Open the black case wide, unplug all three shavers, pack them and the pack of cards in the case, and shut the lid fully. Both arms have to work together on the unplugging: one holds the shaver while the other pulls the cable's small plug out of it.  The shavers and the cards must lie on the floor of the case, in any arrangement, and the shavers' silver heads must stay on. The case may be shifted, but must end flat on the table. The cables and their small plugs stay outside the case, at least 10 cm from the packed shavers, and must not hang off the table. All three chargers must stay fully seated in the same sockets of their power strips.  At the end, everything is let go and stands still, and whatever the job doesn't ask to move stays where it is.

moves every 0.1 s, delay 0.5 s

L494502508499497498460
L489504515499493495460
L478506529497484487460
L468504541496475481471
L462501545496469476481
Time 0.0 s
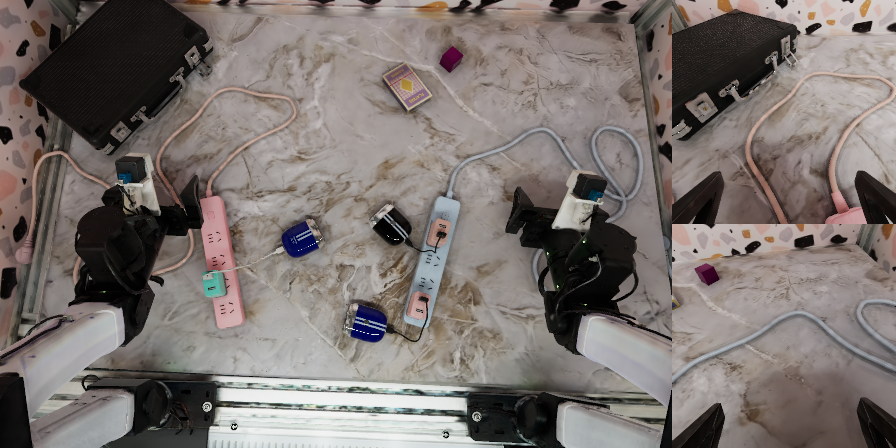C576 R587676306508545589600501490094 L425672311502544590600498498093

L461505542495466474495
L467512531494470477500
L473518523494475480500
L482518512495483486500
L487514507496488491500
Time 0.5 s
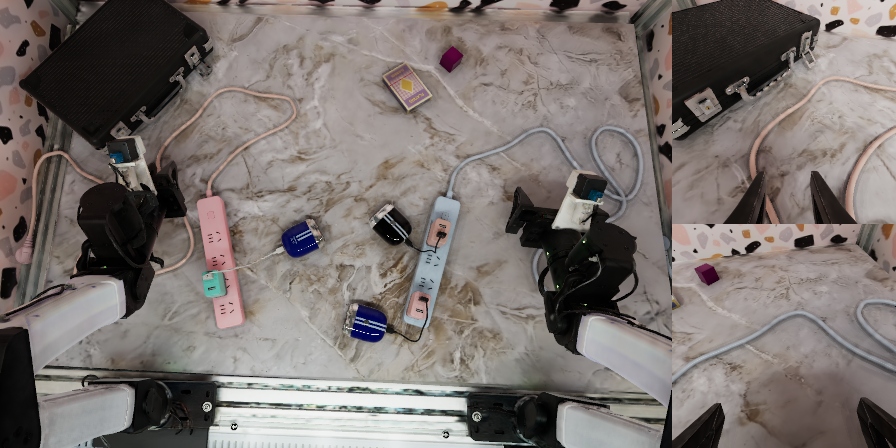C576 R587676306508545589600501490094 L420675320495548587599488512028

L491507503498492495500
L493502503499495497500
L494501502499496498500
L494501502499497499500
L494500503
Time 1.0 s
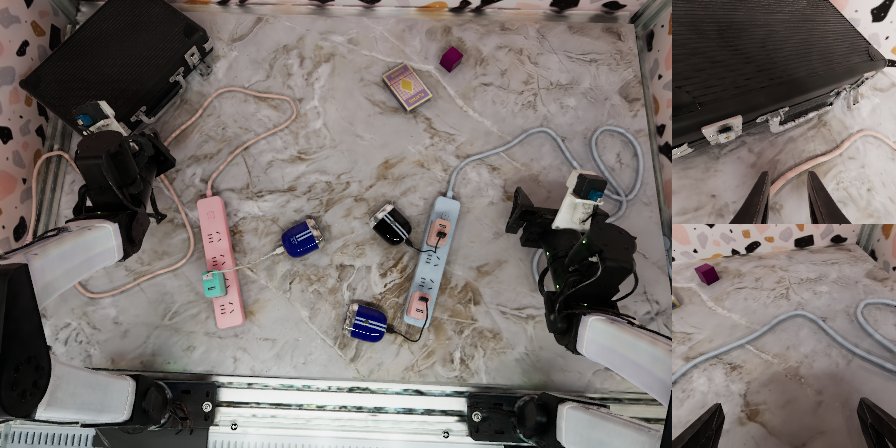C576 R587676306508545589600501490094 L412678333482556581586468541026

L495500503
L495500503
L497501501
L499502499
hold
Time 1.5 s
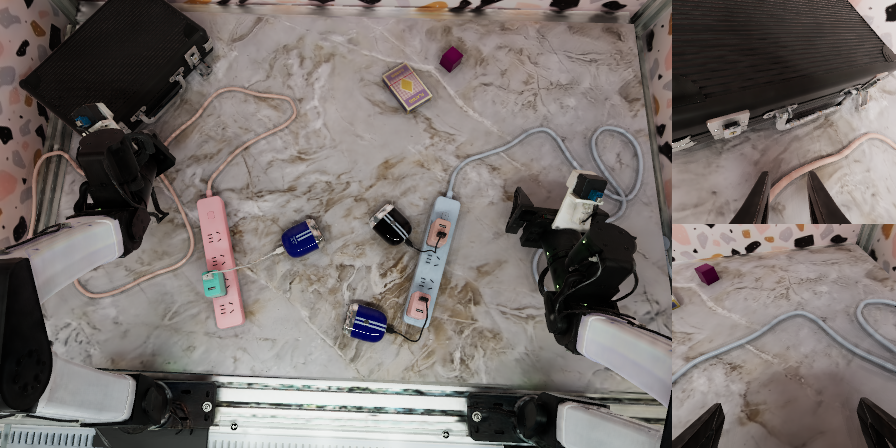C576 R587676306508545589600501490094 L411679333481558580583466544026

hold
hold
L497505508
L494510515
L491516523
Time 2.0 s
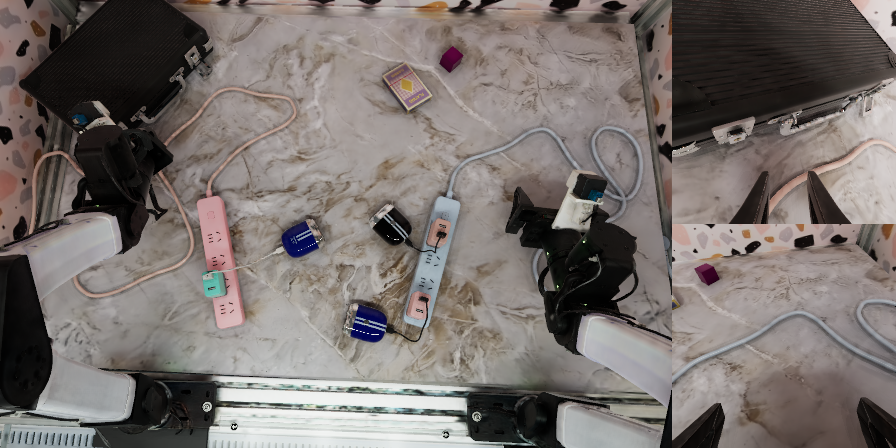C576 R587676306508545589600501490094 L409679333479558579582466546026

L490516527
L493510526503501500500
L496505524504502500500
L499500518504502501500
L500499515504503501500
L500497510504503501500
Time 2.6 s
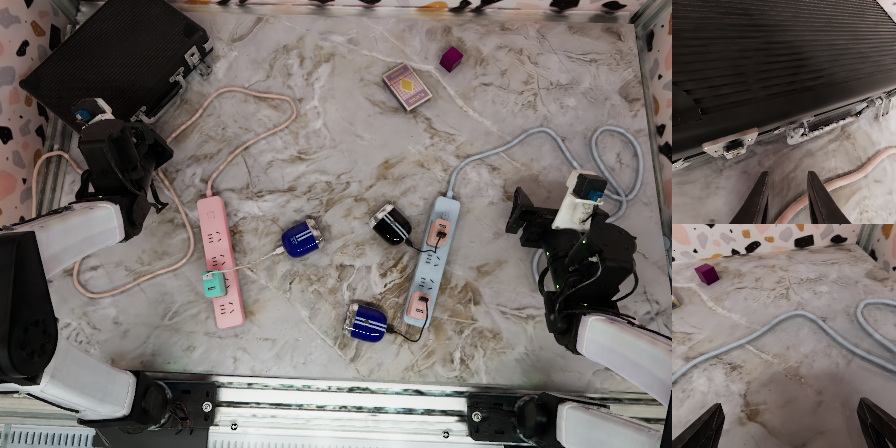C576 R587676306508545589600501490094 L407684337478560577581468549026

L501496507503503501500
L500495506503502501500
L500495505503502501500
L500495505503502501500
L500495505503502501500
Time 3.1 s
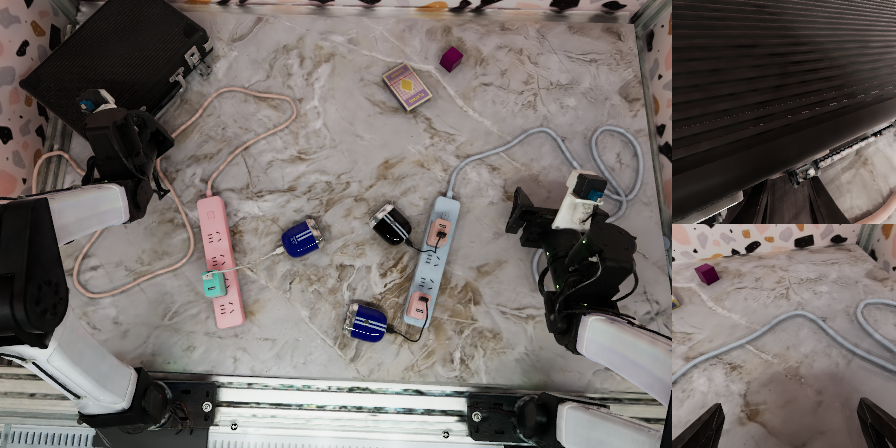C576 R587676306508545589600501490094 L405689344478560577581467549026

L500495505503502501473
L500495504502501501473
L498498502501500501489
L498498501501500502489
L498498501501499502489
L498498501
L498498501
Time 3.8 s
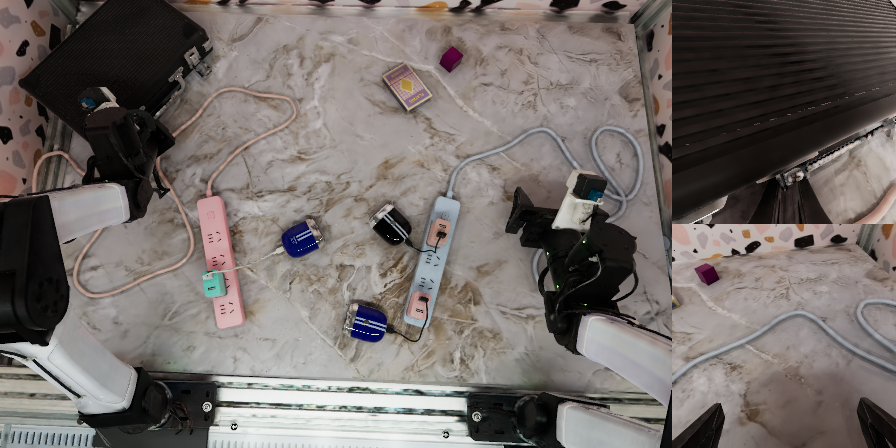C576 R587676306508545589600501490094 L406688345480559578581465546011

L498496501
L498495501
L501483499498499497490
L503471497496499492490
L507459493491499485490
L510447488488499480490
L511440485486498476490
L512439483485498474490
L511451483485498476490
L511464481485498479490
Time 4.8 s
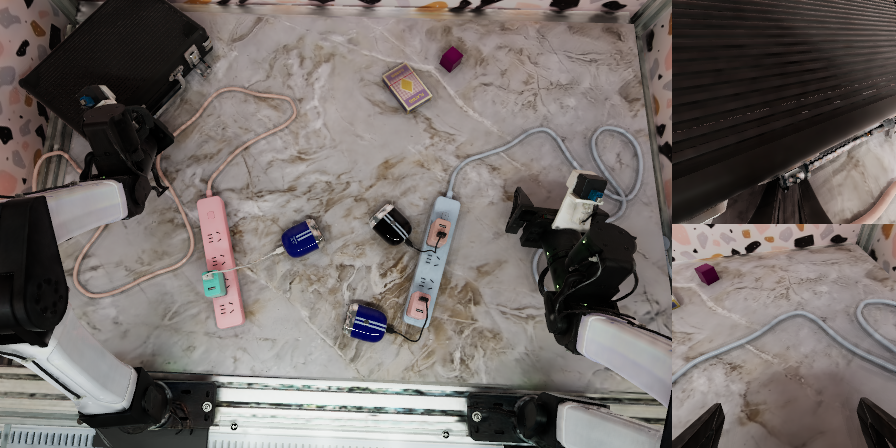C576 R587676306508545589600501490094 L406687345482562576580464548011

L511476481489499485490
L511484482491499489490
L511489483494499492490
L510490484495500493490
L509491485496500495490
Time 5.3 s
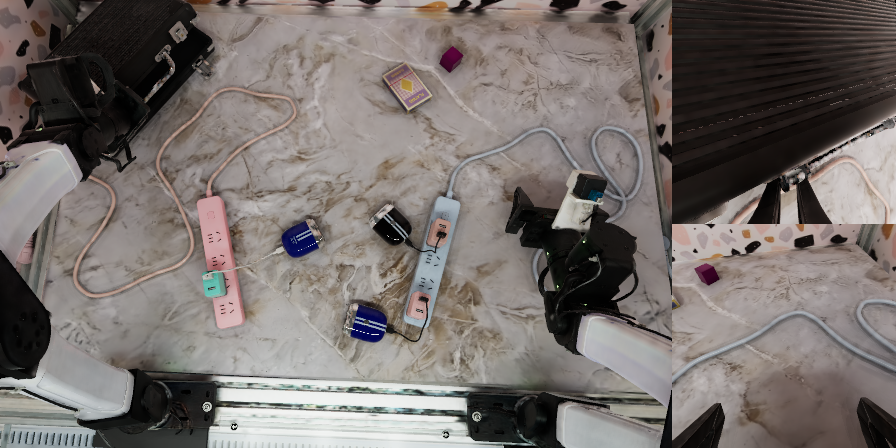C576 R587676306508545589600501490094 L407672345497577564569455557011

L509491485496500495490
L509491486496500495490
L509491486496500495490
L507492489497500497490
L505494493
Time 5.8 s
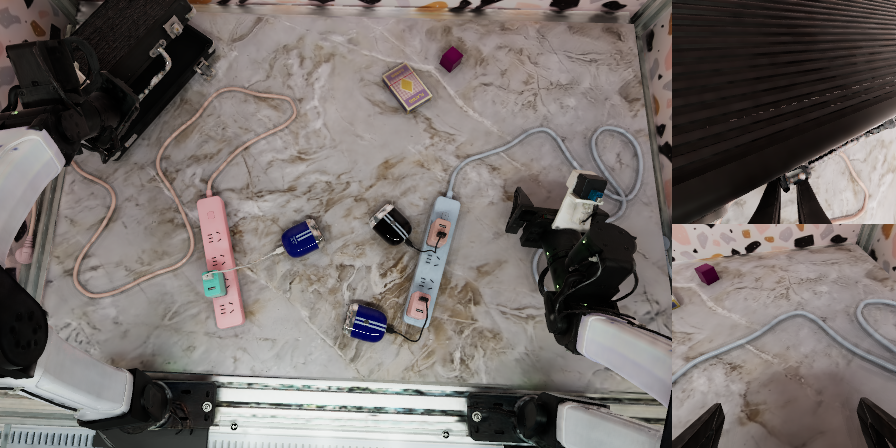C576 R587676306508545589600501490094 L408669344502580560565453560011

L502496498
L501498500
hold
hold
L499499502
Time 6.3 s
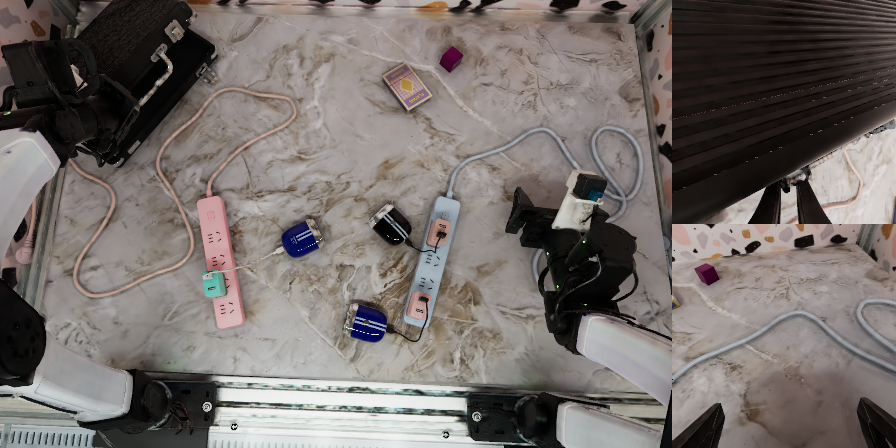C576 R587676306508545589600501490094 L409667340505582557562453562011

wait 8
L499500501500500500514
L500500501500500500513
L500500501500500500511
L502506498
L502509497498499498500
L502509497498499498500
L502502496500499498500
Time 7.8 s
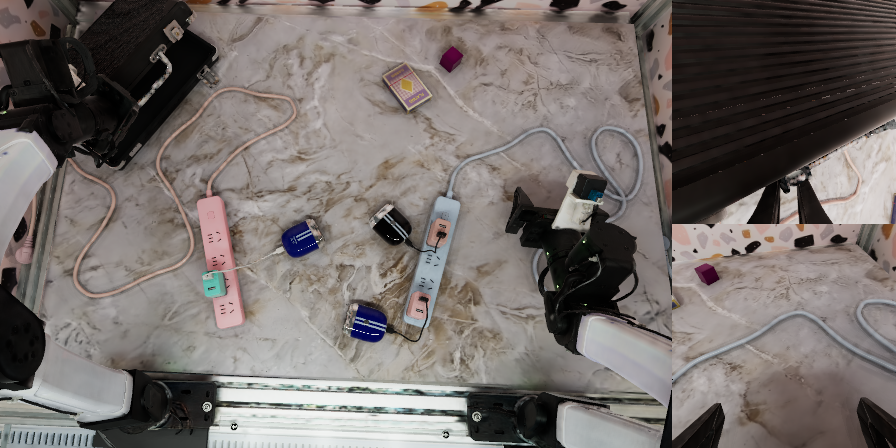C576 R587676306508545589600501490094 L409665340505582557563453562017

L503495494
L505488487501500499500
L507483480500500501500
L505488480500504508500
L504497483499507515500
L502511484498514528477
L499518485499519539477
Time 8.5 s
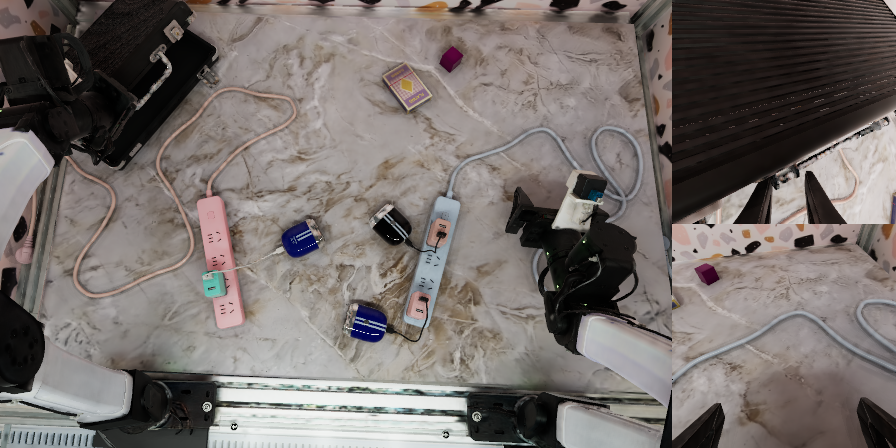C576 R587676306508545589600501490094 L409663340504581559564453561023

L495516487501523549492
L490507492504525554500
L487501497507526557500
L485497499508527558500
L485501500507527559500
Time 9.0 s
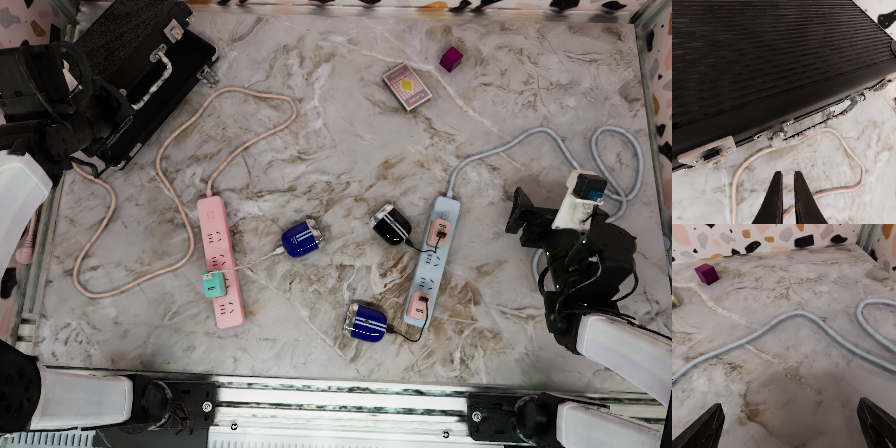C576 R587676306508545589600501490094 L411658334497579561576462553004

L485502502507528559500
L485498505508528559500
L485494507509529558500
L486493509510528557500
L486493508510528556500
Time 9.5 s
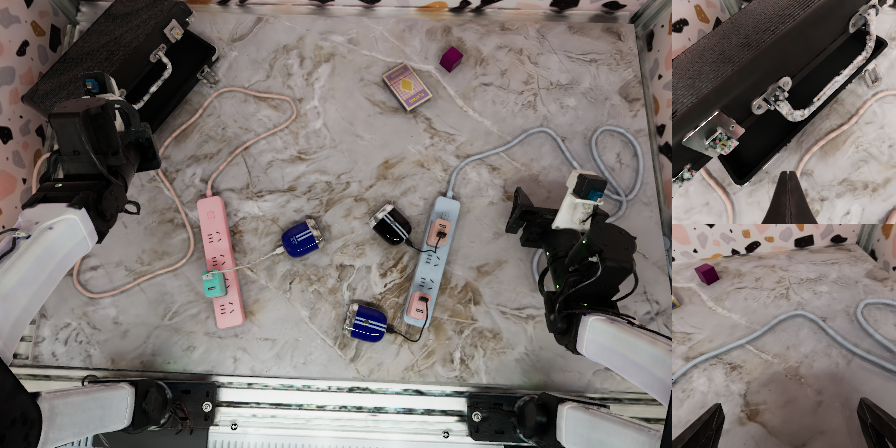C576 R587676306508545589600501490094 L410666328474567570597516521000

L490491507509526550500
L495486507510525545500
L500483507510521535500
L502487505508517527500
L505492502505512517500
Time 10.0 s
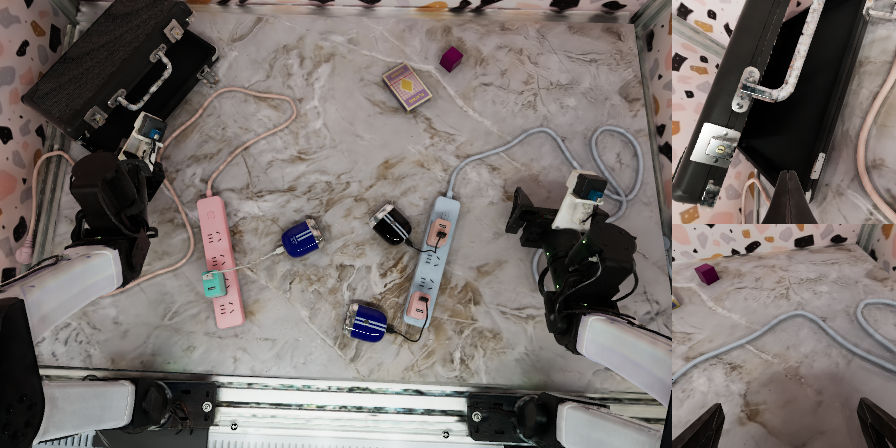C576 R587676306508545589600501490094 L405671326467541585568573491000

L506497500503508510500
L505502498501505505500
L504507498500504502500
L503510497499503501500
L502512497
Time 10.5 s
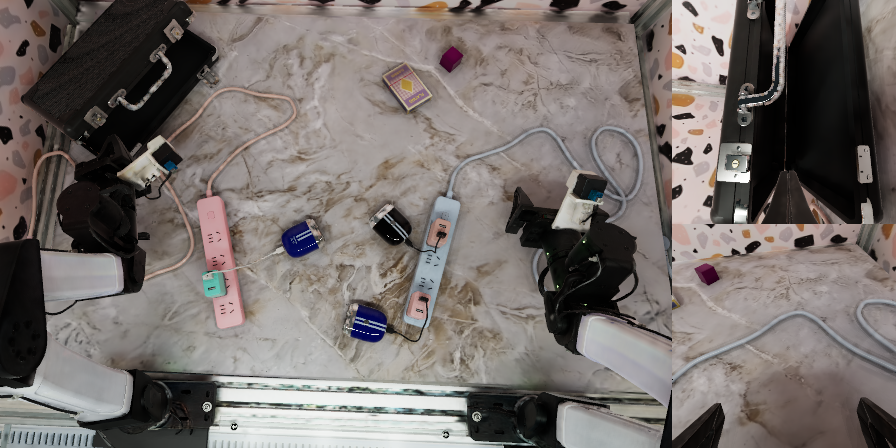C576 R587676306508545589600501490094 L402669328475520595526596487000

L501511497
L501505498
hold
hold
hold
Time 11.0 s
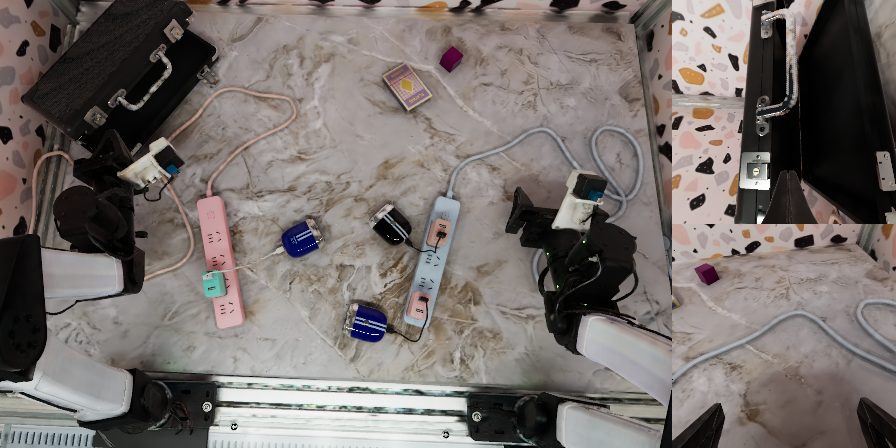C576 R587676306508545589600501490094 L403667328479514597519598490000

hold
hold
hold
hold
hold
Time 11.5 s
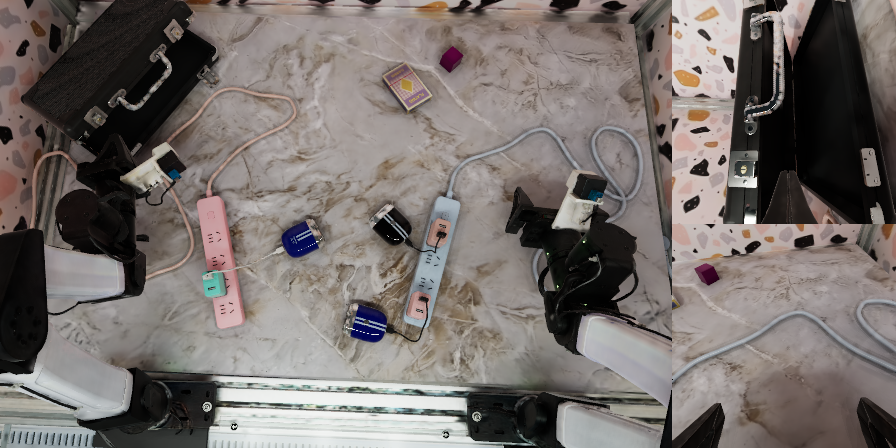C576 R587676306508545589600501490094 L403668328480515597518598489000

L497502509
L494502519499499499500
L489502535499499498500
L485501547498498497500
L484487541498498495500
L484475530496499493500
L481460520493498488500
L477441518493497484500
L471435521492496480500
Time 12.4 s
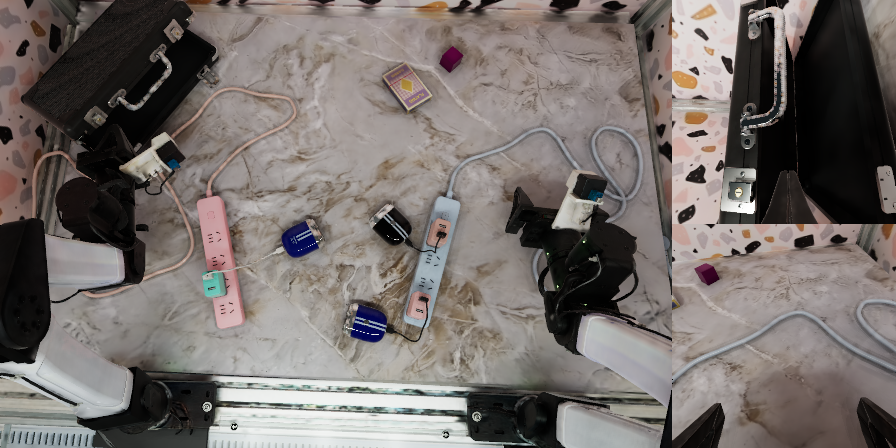C576 R587676306508545589600501490094 L401668334480514597518598489000

L463438522490494478500
L454450522487493476500
L450461518484494473500
L452475515484495475500
L456489512484496476500
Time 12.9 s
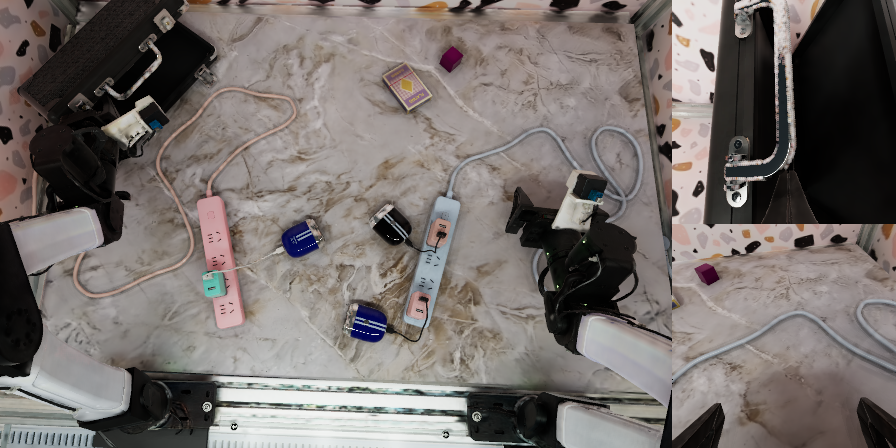C576 R587676306508545589600501490094 L397663345482529594530593477000

L467502507485497480500
L473505505487498482500
L482507500489498487500
L489505497492499490500
L495503495495499494500
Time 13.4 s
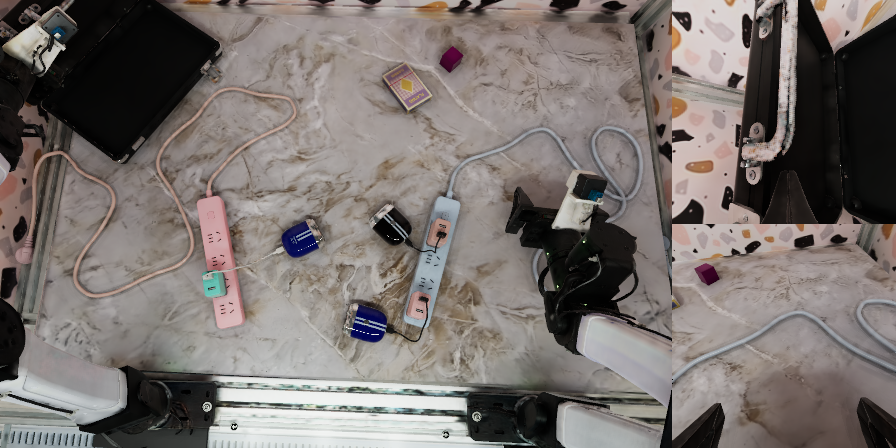C576 R587676306508545589600501490094 L379642359487543589554578470000

L498500496497499496500
L500498498498499497500
L501497500
L501496500
L501497500
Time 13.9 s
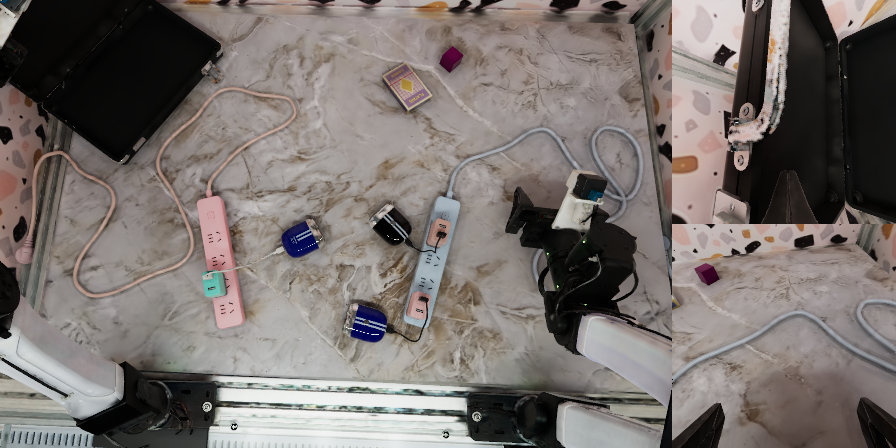C576 R587676306508545589600501490094 L369643362493556583567564462000

L501497500
L500497500
L500498501
hold
hold
